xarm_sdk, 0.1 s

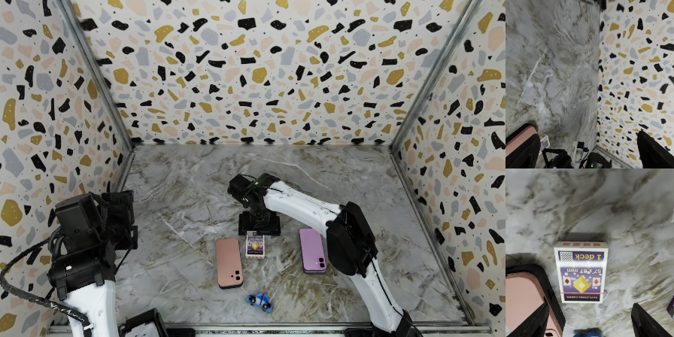R 286 29 73, -2 -1 -100, -1 -100 1, 77. L 234 352 293, 82 0 -57, 57 0 82, 88. Camera -138 62 889, 65 -1 -76, 0 -100 1
right.set_servo_cartesian([286.0, 28.8, 73.0, 179.5, 0.9, -0.5])
right.set_gripper_position(710)
left.set_servo_cartesian([234.4, 352.1, 292.8, 124.6, 0.3, 90.1])
left.set_gripper_position(805)

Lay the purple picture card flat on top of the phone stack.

right.set_servo_cartesian([286.8, 30.4, 70.3, 179.8, 0.7, -0.5])
right.set_gripper_position(700)
left.set_servo_cartesian([234.5, 352.3, 293.0, 124.6, 0.2, 90.1])
left.set_gripper_position(814)
